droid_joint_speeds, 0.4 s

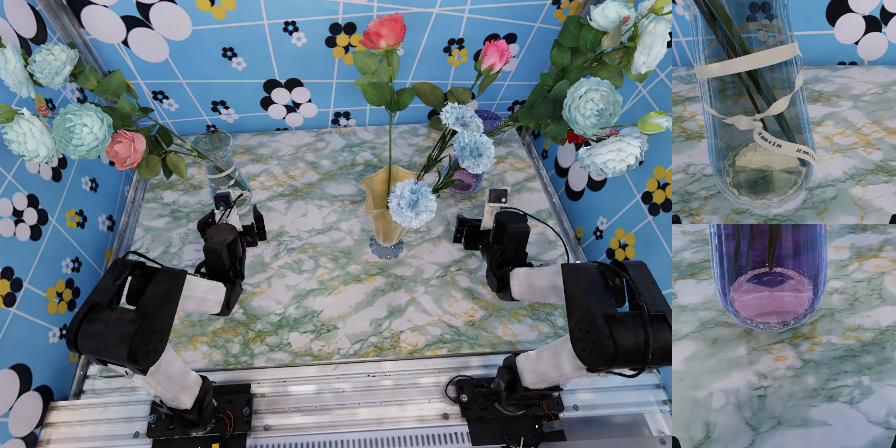R joints 0 88 23 37 5 2, 380 -328 67, 87 -11 -47, -12 -99 1, 92. L joints -15 98 26 58 -20 -2, 414 253 107, 97 10 -23, 9 -100 -4, 92. Camera -88 29 827, 53 -1 -85, -5 -100 -2

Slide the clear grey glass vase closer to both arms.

[0.00, 0.00, 0.00, 0.00, 0.00, 0.00, 0.00, -0.21, 0.32, 0.31, 0.31, -0.60, 0.14, 0.00]
